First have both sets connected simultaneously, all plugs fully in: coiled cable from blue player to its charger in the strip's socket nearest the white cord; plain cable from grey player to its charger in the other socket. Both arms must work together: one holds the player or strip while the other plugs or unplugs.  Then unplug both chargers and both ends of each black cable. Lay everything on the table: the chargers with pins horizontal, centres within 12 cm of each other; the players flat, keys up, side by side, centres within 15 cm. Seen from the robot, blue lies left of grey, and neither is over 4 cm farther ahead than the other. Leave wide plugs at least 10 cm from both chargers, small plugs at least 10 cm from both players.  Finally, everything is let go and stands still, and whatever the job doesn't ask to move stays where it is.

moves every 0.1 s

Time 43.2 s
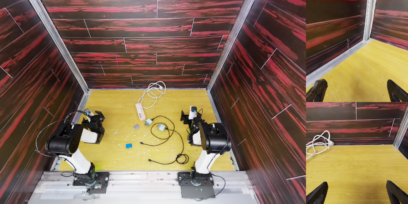C552 R563697385499518598600500501093 L384697375438521575577498564094

R488503490498493499460 L510503497494502497474
R477506480496487499460 L520505493488505493474
R476506479496486499461 L522504493488505493486
R470504477495483498481 L525504493486506491500
R465506475495480498491 L526511492482506490500
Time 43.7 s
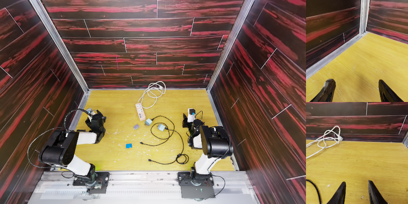C552 R557699378487522597599500514036 L391697373444533576580500560068

R467507475494482498500 L524514491482505491500
R466510473494481498500 L526513488482505490500
R465511470493480498500 L527514485482505489500
R467512471493481498500 L525512485483505489500
R466511469493481497500 L526509484483505489500
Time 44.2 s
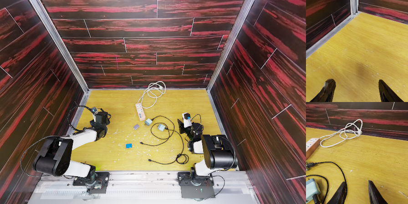C552 R545700368466528590594500535036 L401701370455553571585502553068

R465512467493481497500 L527508483483504489500
R467513466493482497500 L528507483483504490500
R468515464492482497500 L528507482483504490500
R468516462492481496500 L527507480483504491500
R469515461492482496500 L526506479483504491500
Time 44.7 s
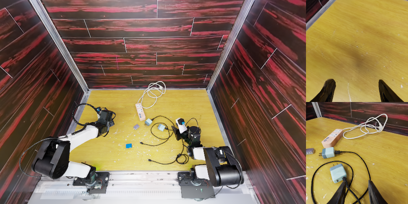C552 R533702356449533579584499555036 L412703365467571562589501546068

R470516459492482496500 L526506478483504491500
R472517457492482495500 L526506478482504491500
R473519455491482495500 L527507477482504492500
R476519453491482494500 L527508475481505492500
R478520452491482494500 L526510473480505493500
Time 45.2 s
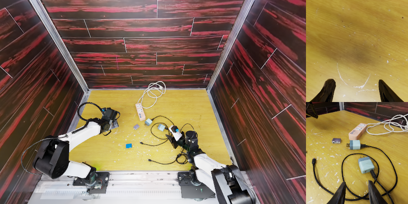C552 R522703341434538565569497572036 L422705359479584550592499539068

R480521451490483494500 L525509472479504493500
R479524451490482493500 L525508471479504494500
R477526452489482492500 L525507469479505494500
R479526456490484492500 L523507469480504494500
R480526459491485491500 L524507467479504495500
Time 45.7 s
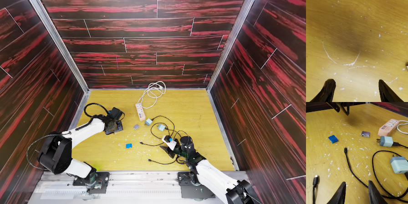C552 R511707324422544544548498588036 L432708351490594532595499532068

R480524462493486491500 L527507466478504495500
R481521468495487492500 L526507467479504495500
R483520468495488492500 L524506469479504496500
R483517469497488493500 L521505470478504497500
R483511472499488495500 L518504474479504497500
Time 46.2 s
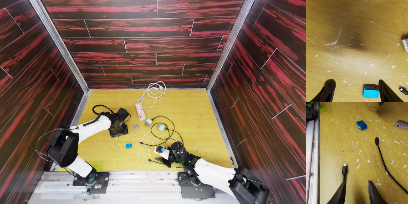C552 R503714308420555522526500597036 L443711344498599511597499525068

R489506485500494498500 L520504473478504497500
R495501497 L520504472478505498500
R498497503 L521503473479506498500
R498496502 L513501477484504499500
R498497501 L509499479485503500500
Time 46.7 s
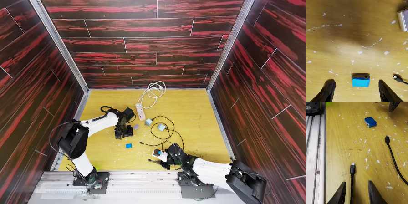C552 R501716306420558519523500597036 L451713339503600493598498521068

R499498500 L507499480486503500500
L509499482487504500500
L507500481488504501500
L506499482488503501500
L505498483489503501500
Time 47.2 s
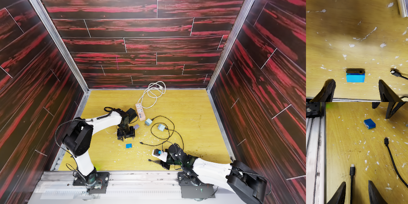C552 R501716306420557519523500597036 L455714336505599484598498518068

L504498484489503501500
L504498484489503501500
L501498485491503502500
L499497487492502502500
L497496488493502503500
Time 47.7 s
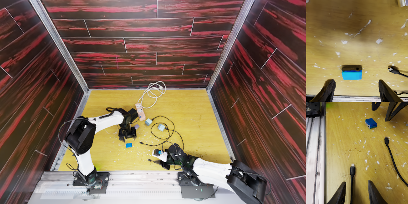C552 R501716306420557519523500597036 L457715335506598479599497516068

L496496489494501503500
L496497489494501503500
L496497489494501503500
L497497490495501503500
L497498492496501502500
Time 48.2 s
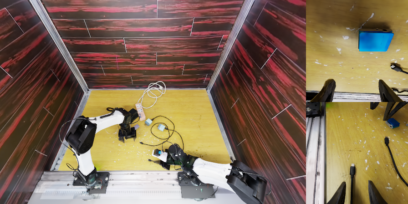C552 R501716306420557519523500597036 L457714333504597475599500515068

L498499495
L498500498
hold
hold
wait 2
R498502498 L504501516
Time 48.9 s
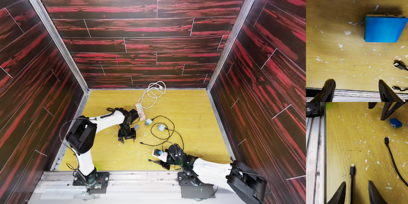C552 R501716306420557519523500597036 L457714332503596473599501515068

R495503495500499500500 L507503530
R495503496 L507503529
R492504500 L503504530500501500500
R490504503 L500503527
R488502505 L502503529
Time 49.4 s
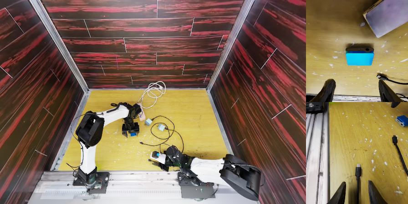C552 R499719303421559516520501598036 L461715344504596474599499513068

R486500507502501503500 L500507523
R484496509503502504500 L498508516
R483495509503501505500 L497509512
R483492509503501505500 L497508510
R484491510503502506500 L496508507
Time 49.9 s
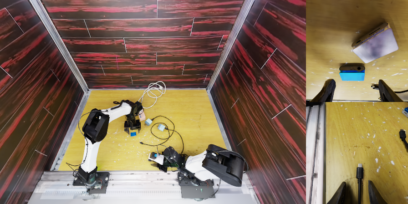C552 R497723303422561516521501598036 L463718350504596473599499513068

R486492509503501505500 L495508504
R488494508502501505500 L496509503
R489496508502501504500 L496510503
R491499507502501504500 L496513503
R493499506501501503500 L496512503
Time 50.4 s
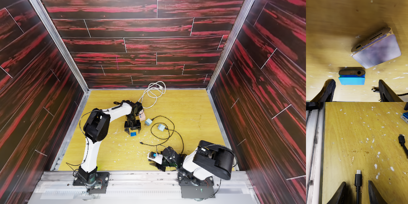C552 R494723304420558517521500598036 L463720351504596473599500512068

R495499505 L495511502
R497499503 L495509502
R497499503 L495508501
R498499503 L495507501
R498499503 L495507501
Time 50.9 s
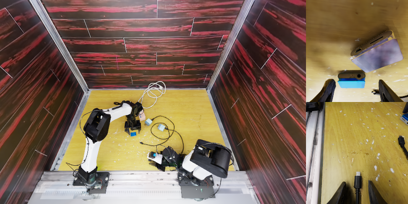C552 R494723305420557517521500598036 L463721351504596473599500513068

R497499503 L495506501
R498499503 L497504502
R498499503 L499502501
R499499502
hold
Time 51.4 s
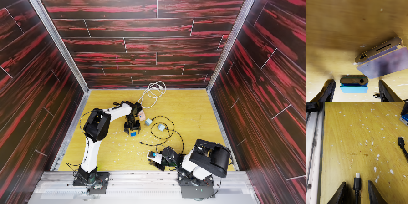C552 R493723305420557517521500598036 L462722351504596473599500513068

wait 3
R500500500500500500494 L500500499500501500494
R500500500500500500494 L500500499500501500494
R500500500500500500488 L500499499500501500488
R500500500500500500488 L500499500500501500488
R500500500500500500488 L500499500500500500488
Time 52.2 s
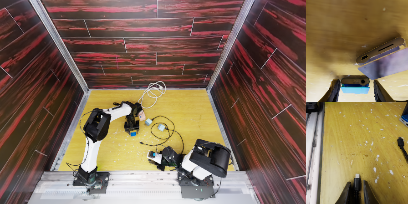C552 R493723305420557517521500598020 L462723351503596473599500513051

R500500500500500500489 L500499500500500500488
R500500500500500500490 L501499500500500500488
R500500500500500500493 L501499500500500500488
R500500500500500500494 L500499500500500500488
R500500500500500500495 L500499501500500500488
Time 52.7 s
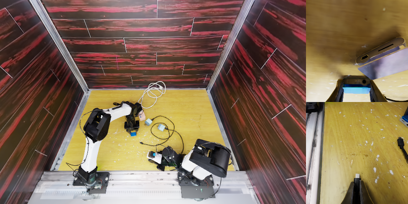C552 R493723305420557517521500598010 L462723351503596473599500513040

R500500500500500500495 L500499500500500500494
R500500500500500500504 L500499500500500500494
L503485497500498500494
L506470494500496500504
L514471484500488500500
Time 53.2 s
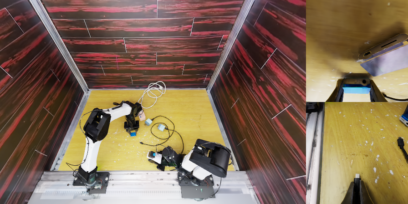C552 R493723305420557517521500598010 L461721350502596472599502515040

L523474475501480499500
R502490499500503500500 L529480464502475499500
R505481498500506500500 L531486460501472498500
R508482498500513500500 L532490463502470497500
R512495496498519497500 L532491466503468496500
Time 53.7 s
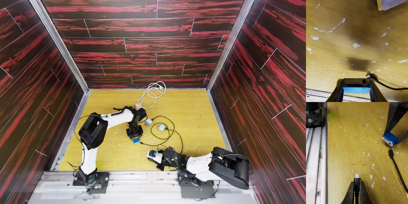C552 R492714304417551523526499596010 L469718335505596473592506538040

R516514497496517492500 L525491479503475496500
R520518502496521492500 L525490479503475495500
R521513505498525495500 L525491476503473495500
R517509503499520497500 L519492478503478496500
R517509507500521498500 L522490474502478495500
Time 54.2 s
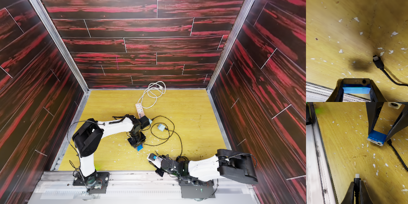C552 R495717302425556536544500590010 L475717324511597477580505560040

R517509510500522498500 L522490477503477495500
R515508507500519498500 L518492477502479496500
R510508509501514498500 L516498481502482496500
R505506511501510500500 L514503489502485495500
R500505510501506500500 L511507492501487495500
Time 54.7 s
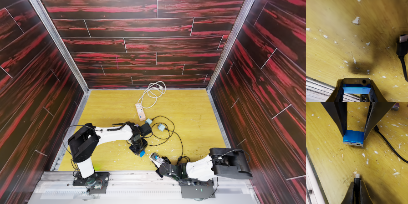C552 R499722303435560547558498582010 L479719315515597481567504574040

R495498508501503503500 L511505494502489495500
R494495506502502505500 L512500497502492495500
R492495505502501505500 L510499499502494495500
R491497505502501504500 L509499501502496495500
R491499506501501503500 L506501500502497496500
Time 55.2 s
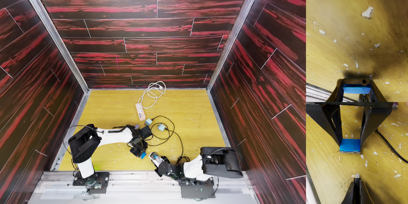C552 R497723305436559549560499580010 L481722313517597482562503578040

R492497505501500503500 L506500500501498497500
R493498505 L506501500501498497500
R494499504 L505503500501499497500
R494499503 L505503499501499497500
R496499500 L503502498
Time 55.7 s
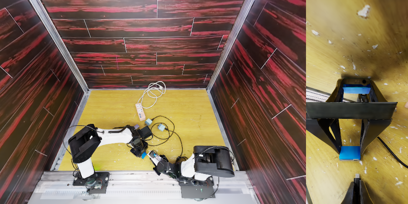C552 R495723307435558550561500579010 L481723314519597484562501579040

R498499499 L503501498
R498499499 L502502498
L502501498
L502501498
L501501498
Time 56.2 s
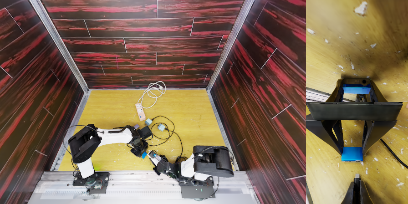C552 R495723307435557549560500580010 L482723314520597484561500579040

L500501498
L500501498
L499501498
hold
L498501499
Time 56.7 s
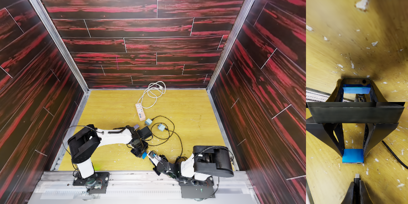C552 R495723307434557549559499581010 L482723314522596484561499579040

hold
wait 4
R499500503
R497500505
R495500506
R492499506
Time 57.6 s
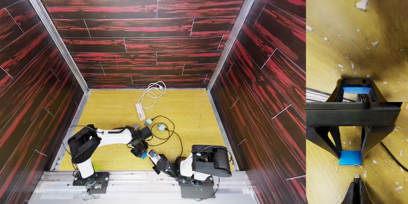C552 R494723309435557550560499580010 L482723314522596484561499579040

R494499503
R496499501
R498499499
hold
hold
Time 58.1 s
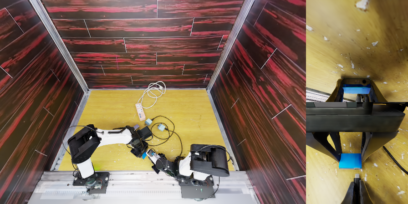C552 R493723309435557549560499580010 L482723314522596484561499579040

hold
R498499501
R496499503
R495500504
R495500504
R495500504
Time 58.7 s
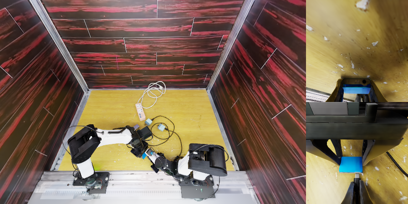C552 R492723310434557549559500581010 L482723314522596484561499579040

R495500504
R495500505
R494500505
R494500506
R494500506 L502501499
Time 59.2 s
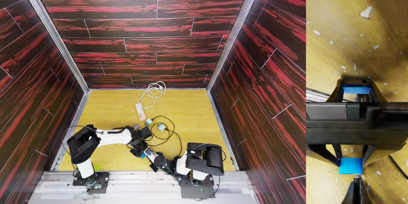C552 R490723311434557548558500581010 L481723314519597485560500580040

R494500507 L504501499
R494500507 L505501498
R497500506 L505501498
R499500504 L505501498
R499500504 L505501498
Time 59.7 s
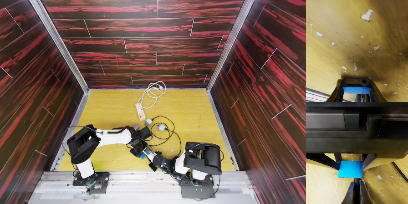C552 R488723312433557548558500581010 L481723314519597486560500580040

R499499504 L506501498
R499499504 L505501498
R499500504 L505501498
R499500504 L506501498498500498500
R499500503 L506501498498500498500
R500499503 L506501498498501497500
R500499503 L507501498498501497500
R500499503 L507501497497501497500
R500500503 L507501498497501497500
R500500503 L507501498498501497500
R500499503 L506501498498501497500
R500499503 L506501498498501497500
R500500503 L507501498498501497500
R500500502 L503501499498501497500
R499499501 L500500500497501497500
R499500501501502500523 L500500500497501497523
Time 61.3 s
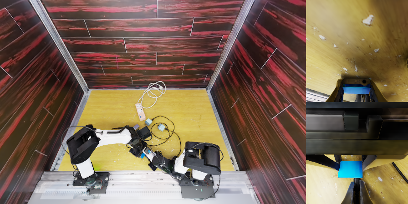C552 R487723312434557548558500581014 L480723314518597486560500580044

R500500501501502500523 L501501499498501497523
R502500500500501499514 L505498501498501497514
R504501498 L508499505500500496500
R504501497 L508498505500500496500
R504501498 L508498505500499496500
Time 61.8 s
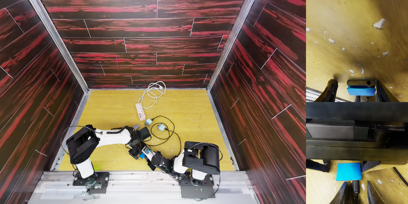C552 R487723313434557549559499580032 L478723313517597484561502579061

R508490496 L506489506500499496500
R512481492 L505479506500500496500
R516475489 L503469507500500497500
R520481487499500496500 L503460508500500496500
R521501490498501491500 L497460517502508496506
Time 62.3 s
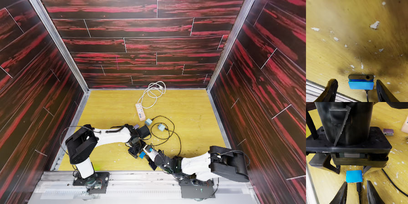C552 R488709311430550550559503580032 L477719314516597483562504578063

R518514493498501490500 L488465523503516497506
R513519496498501490500 L481473528503523499500
R509514497498500493500 L478477529503527500500
R506510497498500495500 L480481528504530500500
R504508497499500497500 L482486528504531501500
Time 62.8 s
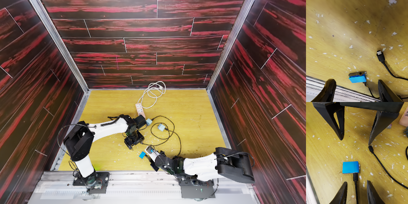C552 R492712310434556550560499580032 L471712325512598482580501560067

R502505498 L485488529504531501500
R501503499 L489489531505531501500
L491489534505531501500
L492489534506531500500
R501502513500495500500 L493489534505531500500
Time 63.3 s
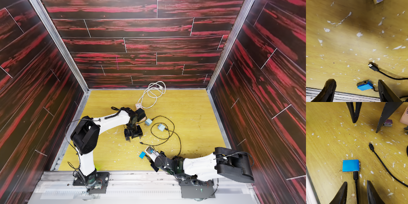C552 R492713310435557550560499580032 L467712336504598482596501528067

R501503526500490500500 L492489534505531500500
R500502535500485500500 L492489535505531500500
R493498530501477502500 L492489535505531500500
R486494525502472504500 L492489534505530499500
R480488526503470506500 L493489534505530499500
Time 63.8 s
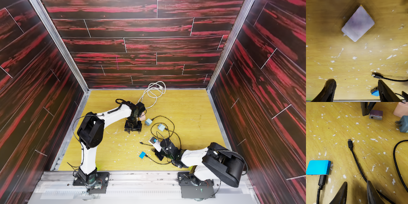C552 R498719326435563542555500584032 L465711348499599485600500492067

R477483515504475507500 L494490530504530499500
R479482504505480507500 L496490528504531499500
R483485493504484506500 L499492522504531499500
R488488495503489505500 L501492518503530499500
R490489499503493504500 L502492515503530498500
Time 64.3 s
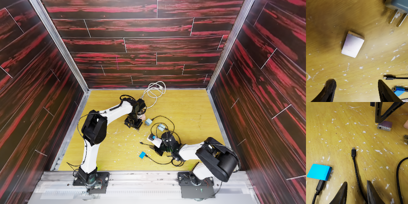C552 R494717328427560532541501591032 L464711355494599488590500457067

R491490500503495504500 L504493514503529498500
R492491502502497503500 L505493514503529498500
R495493503502498503500 L506493514503530498500
R497496502 L506493515503530498500
L506493514503530498500
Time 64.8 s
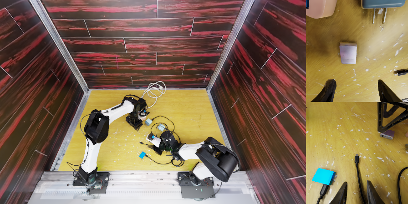C552 R492714328423557530537500593032 L464712359492599490570499429067

L507492514502529499500
R501502500 L508493513502529499500
R501502500 L509493513502530499500
L509493511501530499500
L509493511501531500500
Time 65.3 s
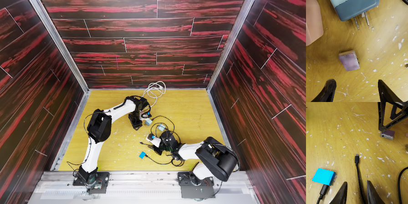C552 R492714328423557530537500593032 L465713362488599492542498409067

L509493510502531500500
L507493508502531500500
L507492507501530500500
L507492507502530501500
L506493507502530501500
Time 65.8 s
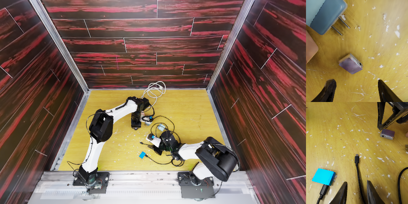C552 R492714328423557530537500593032 L465713363483599496507497400067

L506493506502530501500
L506494506502530501500
L506495506503530501500
L506495506503530501500
L507493506504531501500
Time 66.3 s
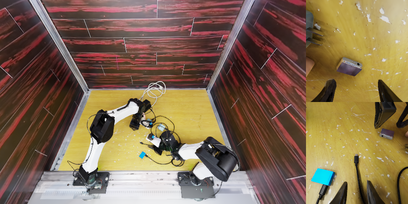C552 R492714328424557531537500593032 L465715363478598500472494404067

L508490508505531500500
L508488509506530499500
L508485510507530498500
L509481511509530497500
L511478512510530496500
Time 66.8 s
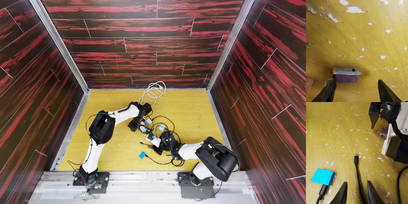C552 R492714328424557531537500593032 L464718362475596507440490420067

L512478512509522496500
L513479512508514495500
L512481511507507495500
L510481509506504495500
L509481507506503495500
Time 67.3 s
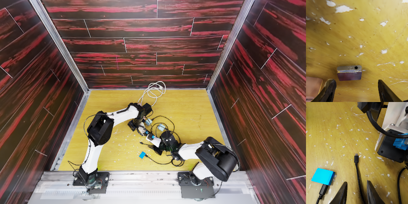C552 R492714328424557531537500593032 L465717363476596513429492430067

L509481507506502495500
L508483506505501495500
L506488504503500496500
L503495502
L502499502
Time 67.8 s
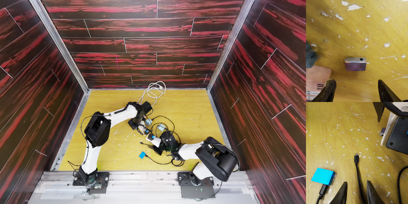C552 R492714328424557531537500593032 L467713365480596518428498431067

L502500501
L502500501
L501499502
L501499501
L501500501
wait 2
L501508499500501500500
L501515497
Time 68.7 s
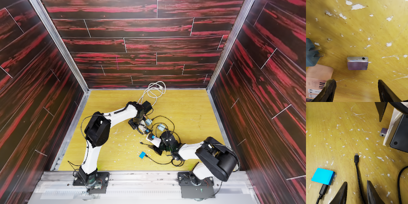C552 R492714328424557531537500593032 L468712366481596519428500431067

L501519496
L499520493
L499519494
L499519494
L499520494498502502500
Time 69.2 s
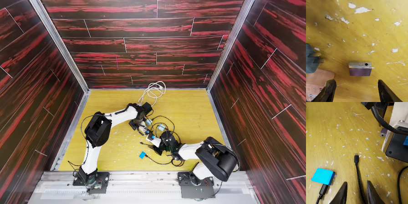C552 R492714328424557531537500593032 L468716366483596521428502431067

L498519493498502502500
L498520493497501503500
L497521493497501503500
L497520494497501503500
L496521493497501503500
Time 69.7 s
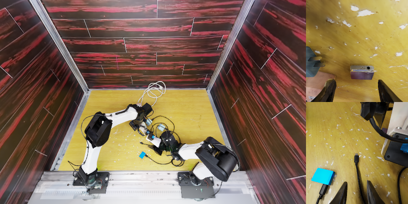C552 R492714328424557531537500593032 L469717366484596522427503431067

L495520492496501504500
L495519492496501504500
L495518492496501504500
L495517492496501504500
L495515493496501503500
